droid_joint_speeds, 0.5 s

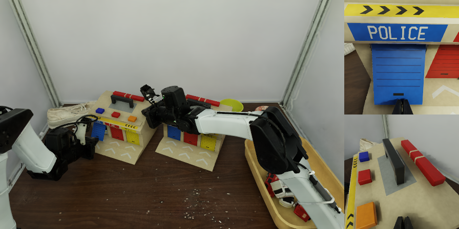R joints 46 142 117 5 -4 -1, 485 109 149, 61 71 -36, 76 -65 0, 0. L joints -6 116 35 59 15 5, 447 308 39, 86 -35 -37, -37 -93 2, 0. Camera -177 16 669, 78 -1 -63, -1 -100 0

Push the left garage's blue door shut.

[0.00, 0.01, 0.01, -0.01, 0.00, 0.00, 1.00, -0.03, 0.26, 0.19, 0.08, -0.02, -0.02, 1.00]
